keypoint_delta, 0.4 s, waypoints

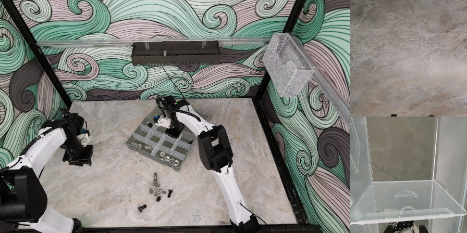R -18 845 594, -10 98 16, 45 -9 89, 25. L -385 764 395, 0 100 -2, 100 0 6, 31. Camera 881, -1 76 65, 100 2 0

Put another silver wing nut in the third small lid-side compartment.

R499498501502500510498499502 L500500500495500500504500500
